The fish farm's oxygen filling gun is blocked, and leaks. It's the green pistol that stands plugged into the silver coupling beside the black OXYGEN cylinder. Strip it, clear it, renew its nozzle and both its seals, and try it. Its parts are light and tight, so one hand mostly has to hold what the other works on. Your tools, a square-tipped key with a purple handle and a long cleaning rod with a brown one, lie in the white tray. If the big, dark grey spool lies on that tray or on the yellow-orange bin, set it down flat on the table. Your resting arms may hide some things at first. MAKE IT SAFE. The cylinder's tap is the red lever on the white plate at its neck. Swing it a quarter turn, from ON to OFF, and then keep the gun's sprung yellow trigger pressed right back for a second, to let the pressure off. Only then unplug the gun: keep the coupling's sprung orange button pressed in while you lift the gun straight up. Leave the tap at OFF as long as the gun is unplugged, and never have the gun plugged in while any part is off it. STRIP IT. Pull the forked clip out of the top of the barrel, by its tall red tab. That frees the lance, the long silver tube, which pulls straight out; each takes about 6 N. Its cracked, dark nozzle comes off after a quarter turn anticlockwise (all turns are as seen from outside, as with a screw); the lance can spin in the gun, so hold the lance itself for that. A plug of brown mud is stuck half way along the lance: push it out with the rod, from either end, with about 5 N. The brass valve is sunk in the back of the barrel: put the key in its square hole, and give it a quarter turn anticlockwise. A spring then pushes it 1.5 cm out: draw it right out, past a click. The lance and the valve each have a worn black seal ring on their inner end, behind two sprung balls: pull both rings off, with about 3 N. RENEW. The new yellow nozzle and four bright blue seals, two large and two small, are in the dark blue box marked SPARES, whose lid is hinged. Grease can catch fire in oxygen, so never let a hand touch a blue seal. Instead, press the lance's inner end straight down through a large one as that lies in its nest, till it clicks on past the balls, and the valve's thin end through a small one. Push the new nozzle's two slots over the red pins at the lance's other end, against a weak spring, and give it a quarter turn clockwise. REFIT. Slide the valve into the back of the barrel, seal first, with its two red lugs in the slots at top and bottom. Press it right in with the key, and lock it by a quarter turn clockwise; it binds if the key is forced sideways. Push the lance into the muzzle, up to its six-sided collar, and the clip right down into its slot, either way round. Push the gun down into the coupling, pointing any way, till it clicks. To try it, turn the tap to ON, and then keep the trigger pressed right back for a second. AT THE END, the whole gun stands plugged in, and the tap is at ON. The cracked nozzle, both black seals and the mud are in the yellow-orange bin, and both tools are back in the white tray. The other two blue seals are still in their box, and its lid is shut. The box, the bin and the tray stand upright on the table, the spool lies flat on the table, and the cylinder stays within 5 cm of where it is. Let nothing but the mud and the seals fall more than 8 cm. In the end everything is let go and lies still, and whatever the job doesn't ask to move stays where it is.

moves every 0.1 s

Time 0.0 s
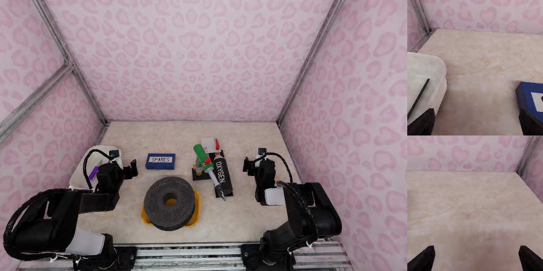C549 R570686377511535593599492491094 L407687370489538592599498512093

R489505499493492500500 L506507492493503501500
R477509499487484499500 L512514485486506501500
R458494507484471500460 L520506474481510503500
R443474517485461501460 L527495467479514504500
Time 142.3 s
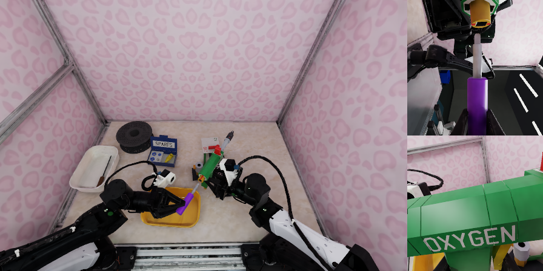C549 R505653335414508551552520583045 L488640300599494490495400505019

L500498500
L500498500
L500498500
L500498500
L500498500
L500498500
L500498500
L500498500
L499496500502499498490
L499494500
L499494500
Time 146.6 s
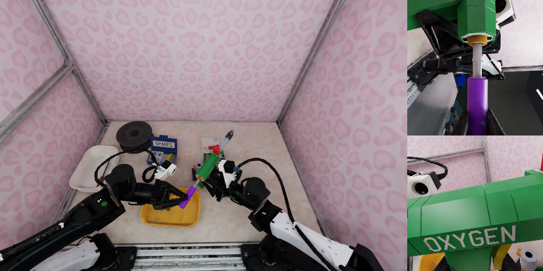C549 R502648332415502552552519583045 L490636303599507492506401491019

R495514487500493497490 L500511506493498496490
R495512488500494497490 L500510507495498499490
R496510490500495497490 L500508507497497500490
R496506491501495498490 L500506508498497499490
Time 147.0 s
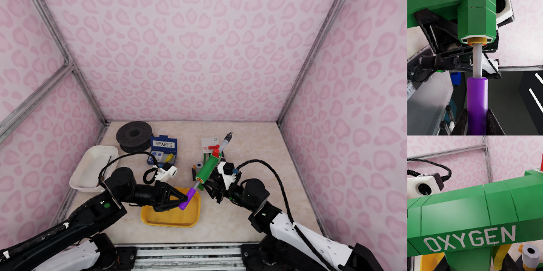C549 R502650331414503551551520584045 L490637303599505490504400496019

R496504492501495498490 L501505508499496499490
R496504493501496498490 L501505509499496499490
R498503496 L501504509500495499490
R499503498 L500504509500495500490
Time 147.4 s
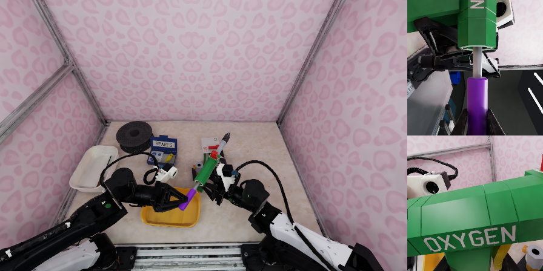C549 R501651329412503548548518586045 L490638302599504489504400496019

R500502499 L500503509500495500490
L500502509499495500490
L500502509499496500490
L500502509499496501490
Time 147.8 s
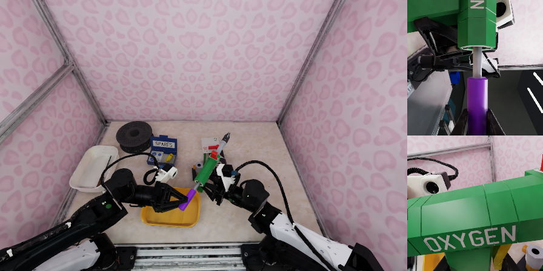C549 R501651329412503548548518586045 L490638302599503489503400496019

L500502509500496501490
L500501509500495501490
L500501509500495501490
L500501509500495501490
L500502509500495501490
L500502509500495501490
R501511496495498494490 L501503512499494501490
R502520492491497487490 L502504516499493501490
R504521490489497483490 L502509518500492504490
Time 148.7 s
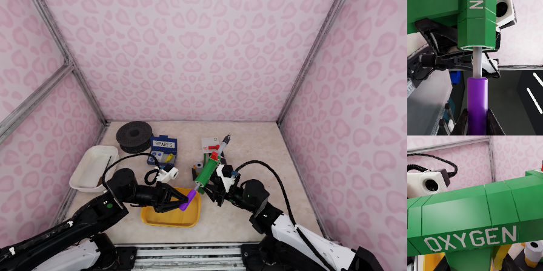C549 R502653329413510548549519585045 L490640303599505488504400498019

R504517489488496481490 L501510520502490507490
R505512489489496480490 L500510517507491512490
R506509489489496480490 L499510515509492517490
R507503489490496481490 L499505515512492519490
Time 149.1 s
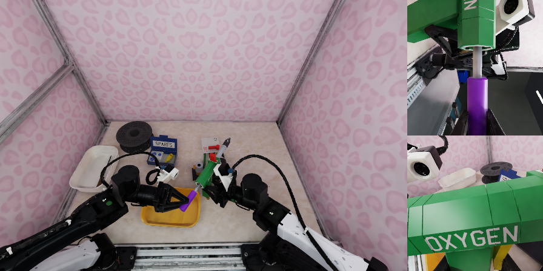C549 R505656328417530547553520582045 L490642303598514488514401495019

R508501488490497481490 L498504514514492520490
R509502487489496480490 L498504514515492520490
R510504487488497480490 L497505515516492521490
R510505486487497479490 L496505516516492521490
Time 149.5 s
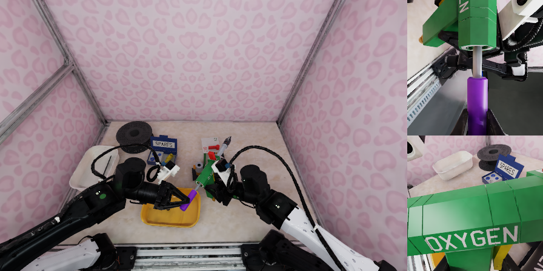C549 R507654326423547543556518581045 L491641303595531491530406484019

R510504485487497480490 L496504516516492521490
R511502484487497480490 L495503516517492520490
R511501483487496480490 L495501517517493519490
R512500483487497480490 L495500517517493519490
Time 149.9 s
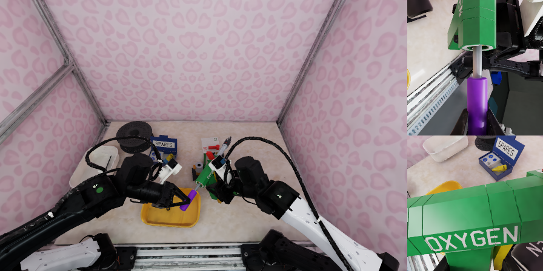C549 R510654325433564538559516579045 L490641303587549496546415474019

R513499483486497479490 L496499518517493519490
R512497483486497480490 L497497517517493517490
R511495484487497481490 L498495517517494516490
R507494486489497486490 L500492516515495511490
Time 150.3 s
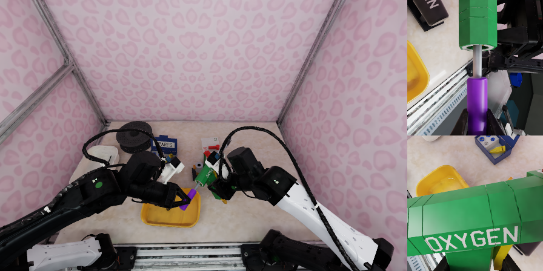C549 R511651324445577531562513577045 L490641304578563502560428465019

R505493487491497490490 L503489514512495507490
R500491492496497497490 L506486511508497500490
R496489496500497502490 L509483509505499494490
R496490500503499505490 L508484505501500491490
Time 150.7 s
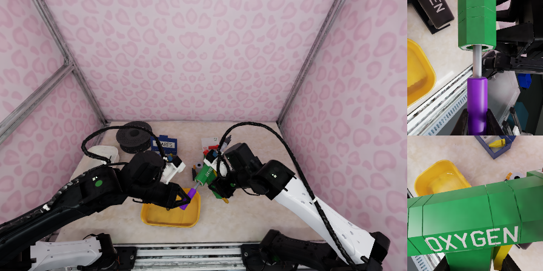C549 R511650324448580529562513577045 L490641304574567505563432463019

R496489504506501507490 L507485502498501488490
R497491505507502508490 L504489498496501489490
R500494505506502508490 L501495493494502490490
R502498502503502504490 L498499488495501494490
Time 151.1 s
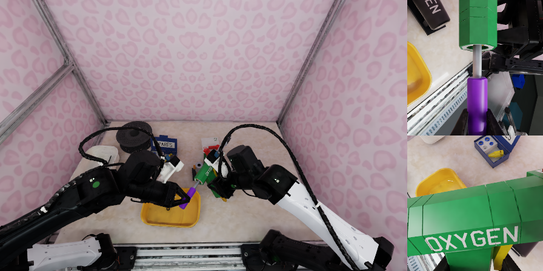C549 R510650325443575533561512578045 L489640304578562504559428464019

R504500501500503502490 L493501485496500497490
R505499502499504500490 L492499483497501498490
R507499503499505499490 L492498481498502498490
R509500505500506498490 L494499484497502499490
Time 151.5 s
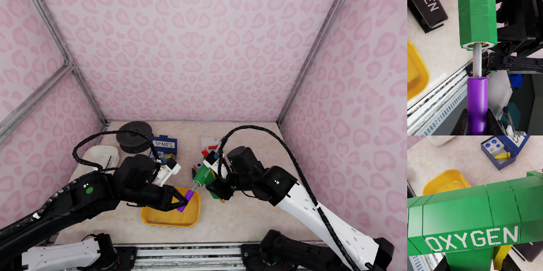C549 R509649323440574530558514580045 L488639301580560505558427464019

R511500507500507498490 L496499486497503499490
R512501509500508497490 L497500488497503499490
R513501509500509497490 L497500488496503499490
R512501509500508497490 L497500488496503499490
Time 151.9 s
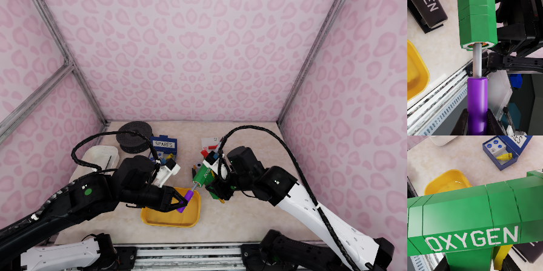C549 R508649323439574530557515581045 L488639301580560505557427464019

R511501508500508497490 L497500488496503500490
R510502507500507497490 L496501488496503500490
R510502507500507497490 L496501488496503500490
R508502506501505497490 L496501490497503501490
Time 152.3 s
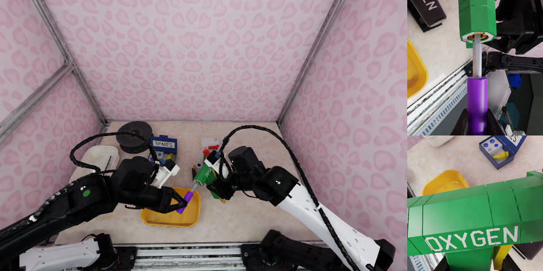C549 R511650324442575532561514578045 L487639300581559505557426464019

R506501504501504497490 L497502492497502501490
R499497503 L499504494497502502490
R496494503502500502490 L501505496497502502490
R494493503502499503490 L501503497498502501490
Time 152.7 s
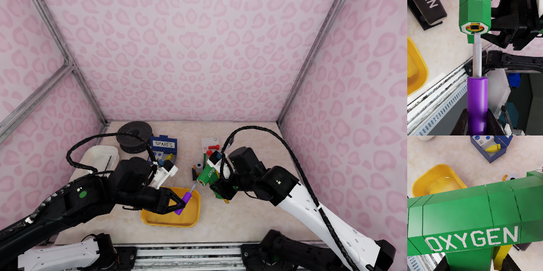C549 R513651325446577533564512576045 L487639299580559505557426465019

R494493502502499503490 L502502497
R494493502502499503490 L502501498
R494494502502499503490
R495494502502499503490
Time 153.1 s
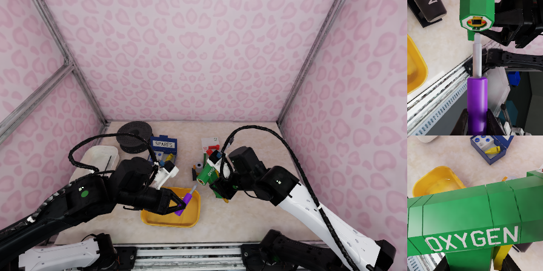C549 R512650325445576534564512576045 L487639299580560503557425466019

R496496501
R497498500
R498499499
R499500499
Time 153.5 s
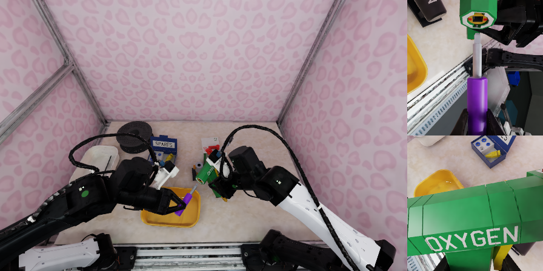C549 R512650326444575535564512576045 L487639299580560503557425466019

hold
hold
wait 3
L491505492500502502490
L482510483499503504490
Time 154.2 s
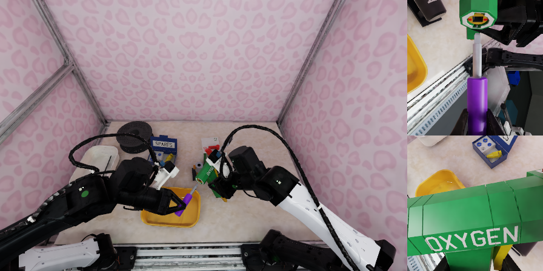C549 R511649325443575534563513577045 L486640298580560502557425465019

L466517490500503507490
L454522500501503510490
L442528518501499512490
L436534525500496514490
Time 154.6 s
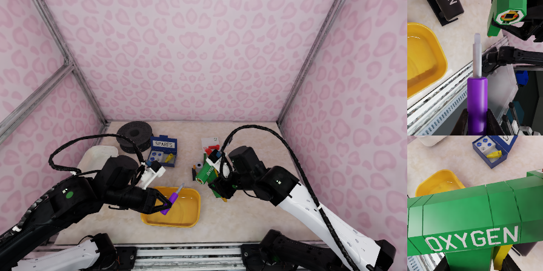C549 R511649325443575534563513577045 L473644303576565507563430467019

L432536528501496515490
L432534526502497514490
L430534529504498515490
L429535531505499517490
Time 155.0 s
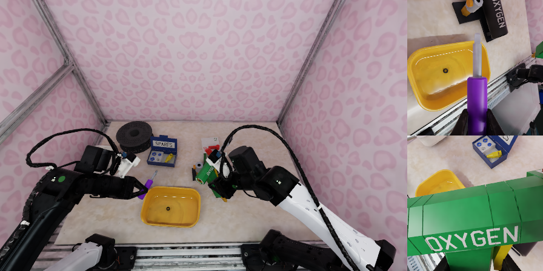C549 R511649325443575534563513577045 L449652318563575522578442476019

L429533536506499517490
L429529540508498517490
L426528541507496518490
L425525542507494518490
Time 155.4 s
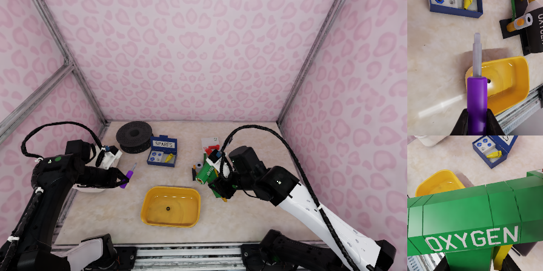C549 R511649325443575534563513577045 L425663332549582530587455483019

L423524543506492518490
L422523544506491518490
L421522543506490518490
L420522543505489518490
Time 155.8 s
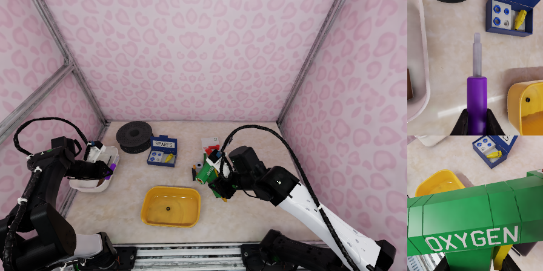C549 R511649325443575534563513577045 L402672345532587538594468492019

L420521542504488518490
L420520543504487517490
L422520540503488516490
L423520538503488515490
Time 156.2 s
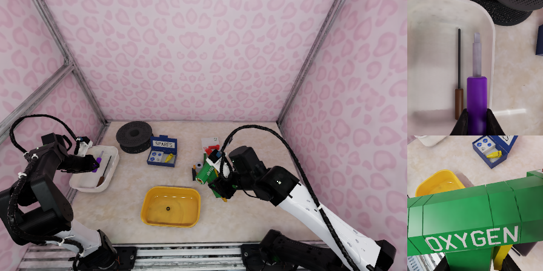C549 R511649325443575534563513577045 L379681358516589543598481504019

L442517528501490511490
L460514517499493506490
L478506507499496503490
L486501502499497502490
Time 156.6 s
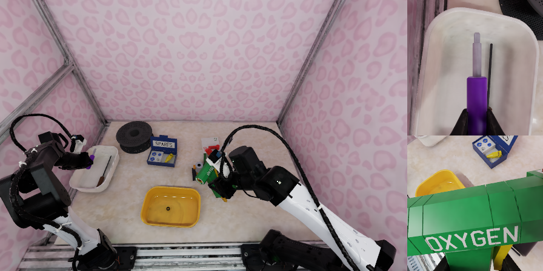C549 R511649325443575534563513577045 L368686364509589544599486508019

L490499499499497502490
L492499498498497502490
L492499498498497501490
L493499498498497501490
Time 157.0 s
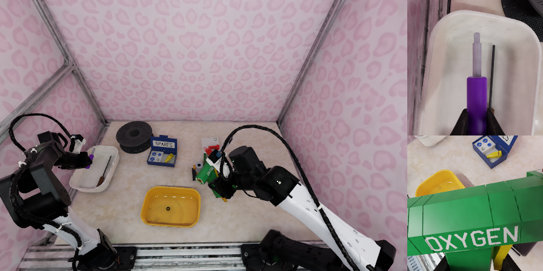C549 R511649325443575534563513577045 L367685365507589545599488509019

L494500497
L497502495
L499503496
L501502497
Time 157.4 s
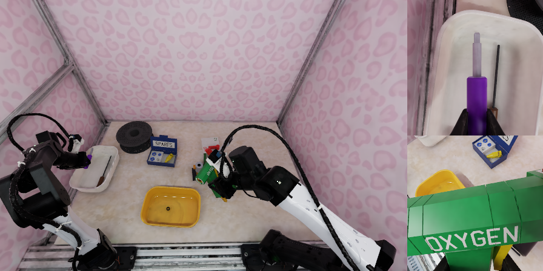C549 R511649325443575534563513577045 L365685364506590544599489511019

L501501499
hold
hold
hold
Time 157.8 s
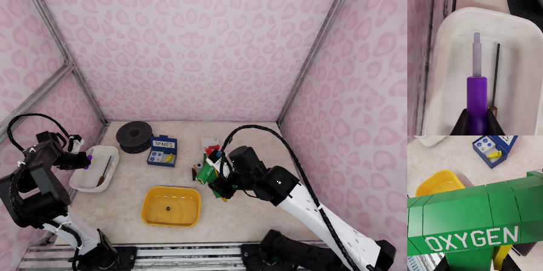C549 R511649325443575534563513577045 L366685364506590543599488511019

L497511505503501502490
L494522510507501504490
L495532508506501504490
L497538504504501502490
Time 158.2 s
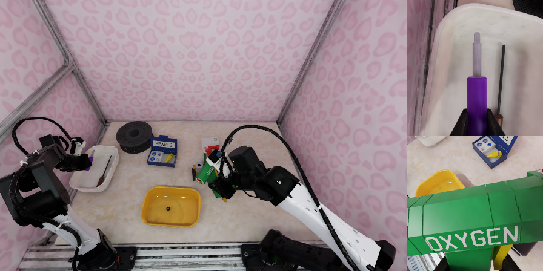C549 R511649325443575534563513577045 L365692365505589545599489511019

L498538504503501501490
L498537504503501502490
L500533502502501501490
L502528499
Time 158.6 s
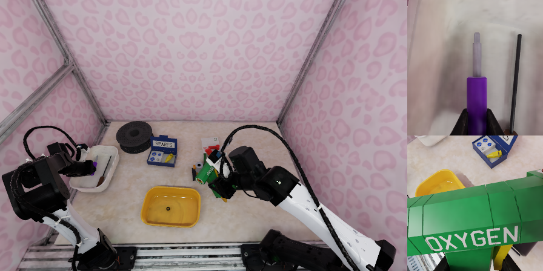C549 R511650325443575534563513577045 L365703364505590544599489511019

L503517499501501500490
L503510498500501500490
L503505498
L503505498
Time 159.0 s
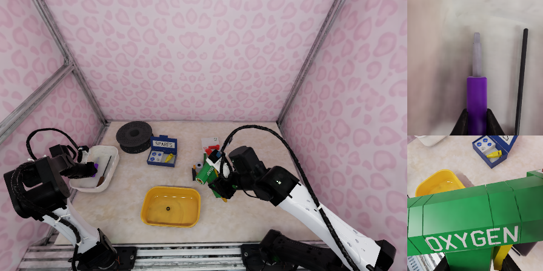C549 R511650325443575534563513577045 L365705364505590544599489511019

L503504498500501499514
L503504498500501500514
L503504498500501500512
L503504498
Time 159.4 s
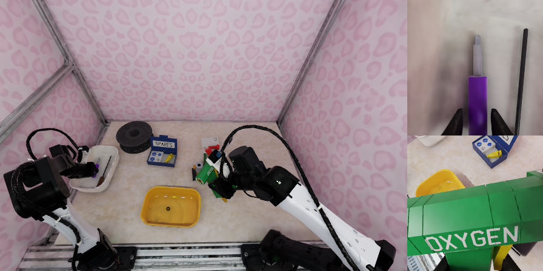C549 R511650325443575534563513577045 L365705364505590544599489511031

L503504498
L503504498
L503503499
L502501500
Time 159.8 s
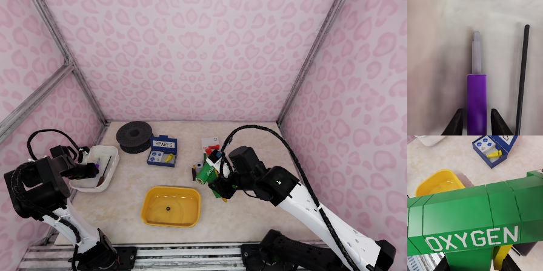C549 R511650325443575534563513577045 L365706364505590544599489511031

hold
hold
R502503508506504494490 L504494495498501498500
R504506516513508488490 L508488490496501496500
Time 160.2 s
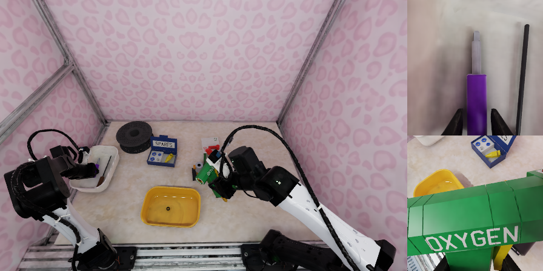C549 R512650326445575536564509576045 L366707363506590543599488511031

R499512516524510478490 L511470490496502495500
R494516516532511471490 L512450493498503495500
R486521511537509465490 L522435495503509494500
R485522511542510462490 L534430494506515493500
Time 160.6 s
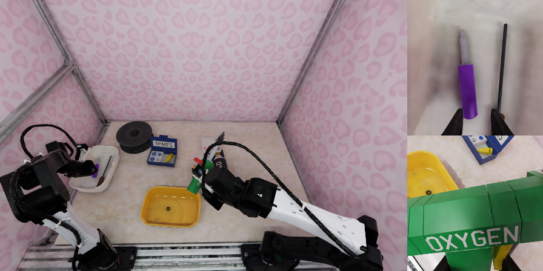C549 R505658323465576554558472577045 L369696361511591541599485507031

R485523509545508459490 L557441482507523488500
R486521506548507457490 L573452472507529484500
R487520505545505460490 L585459465507534481516
R486518503543502463490 L591464459507535480516
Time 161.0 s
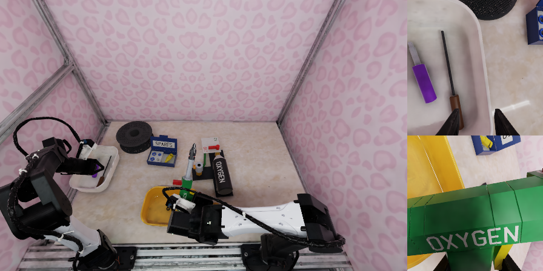C549 R496674318492562578531428562045 L387683355531585542595475480043

R492505505533502474490 L591465458506535479508
R495493507525502483490 L590464457506534479500
R501482509518502493490 L588463459507533479500
R503479509514502496490 L587463458506532479500
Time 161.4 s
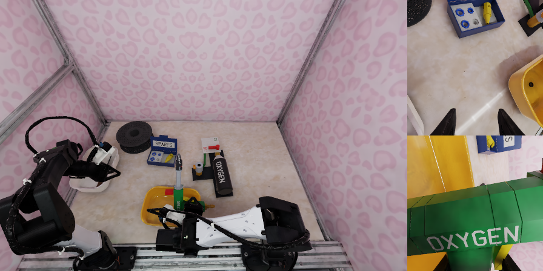C549 R492680317499553585519417552045 L412674346557576532577464447047

R506481508513501495490 L585462458506532478500
R506482508512501495490 L583462459506531478500
R506482508512501495490 L582462461506530478500
R506482508512501495490 L581462463506529479500
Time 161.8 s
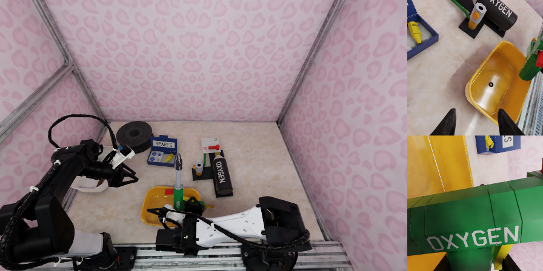C549 R492680317498553585520417552045 L437666337576564513547460421047

R507482508512501495490 L579462464505528479500
R507482508512501494490 L576464466504528480500
R507483507511501494490 L558472469501522484500
R506484506510501495490 L541478474499516489500
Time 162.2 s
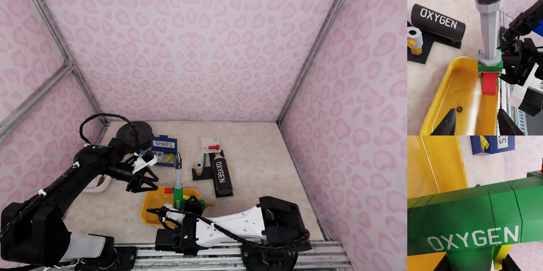C549 R492678318499549587520415549045 L460660326584553490514460409047

R505488505509501496490 L522482485498508493500
R504493504507501497490 L511485493498503494500
R503497503504501498490 L506485497498500495500
R501499501 L504485498498499495500
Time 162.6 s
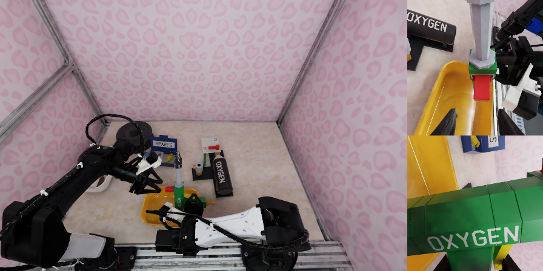C549 R493675319501544590517411543045 L463660324584552486509460409047

L504486498498500495500
L504486497498500495500
L503487497498500496500
L502491496498500497500
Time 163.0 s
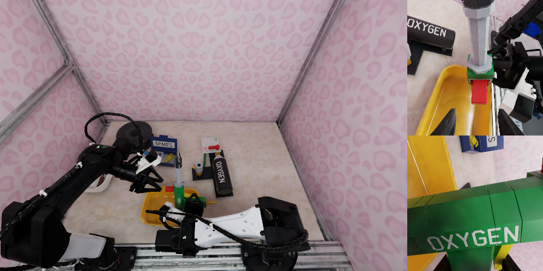C549 R493675319502543590518411542045 L464657325586549486508460409047

L501495497
L500498497
L500499499
hold
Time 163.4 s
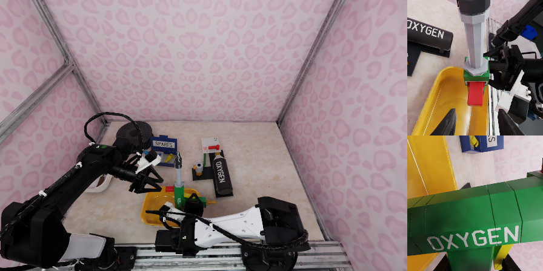C549 R493675319502543590517411542045 L464656324587547485508458410047

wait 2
L507502504501499500500
L515505507503498500500
L521509505503498500500
L522515502501498500500
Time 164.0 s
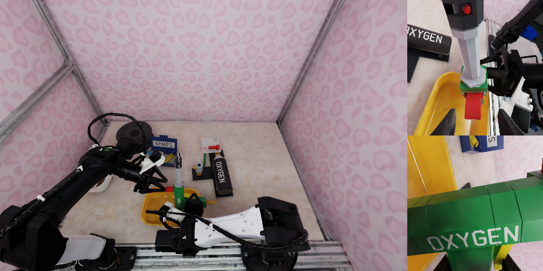C549 R493675319502543590517411542045 L469656323587547485506460409047

L515515502499498501500
L508514503500498501500
L502511504500499502500
L499511501
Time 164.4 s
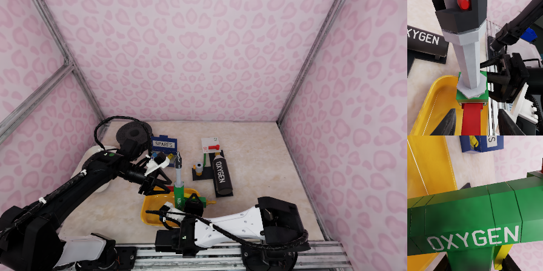C549 R493675319502543590517411542045 L472658323588546485506458409047

L499510500
L499510500
L499510501500500503460
L498510501500499503460
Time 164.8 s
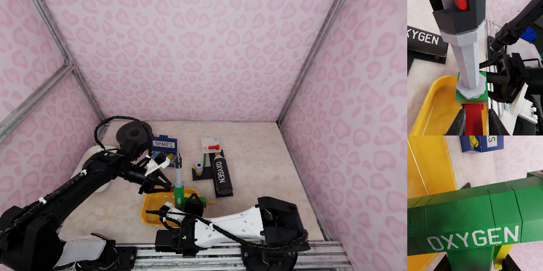C549 R493675319502543590517411542045 L472658323588546485506458409015

L498510501500499503475
L498510501
L498509501
L498507501
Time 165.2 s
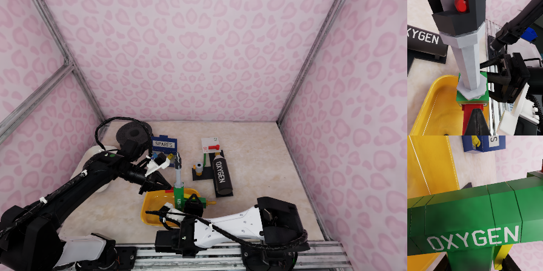C549 R493676319502544590517411543045 L472659323588546485506458409000

R500498501 L498506501
R500498501 L498505501
R500497501 L498505500
R500497501 L499504500
